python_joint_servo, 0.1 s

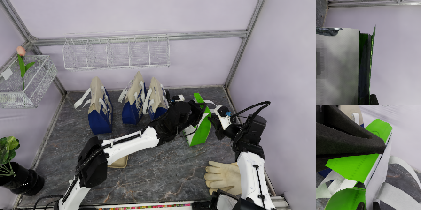R joints -26 60 38 -5 -56 -35, 321 -311 229, 82 51 -26, 56 -80 19, 8. L joints -62 130 114 9 -11 -89, 356 -276 278, 64 -76 -13, 7 -11 99, 2. Camera -88 -67 824, 64 -1 -77, -4 -100 -2
right.servo_j([-0.456, 1.051, 0.661, -0.088, -0.970, -0.612])
right.gripper.move(0.008)
left.servo_j([-1.075, 2.262, 1.992, 0.157, -0.200, -1.559])
left.gripper.move(0.002)

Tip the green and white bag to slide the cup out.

right.servo_j([-0.455, 1.053, 0.659, -0.085, -0.945, -0.607])
right.gripper.move(0.007)
left.servo_j([-1.077, 2.282, 1.993, 0.188, -0.246, -1.536])
left.gripper.move(0.000)
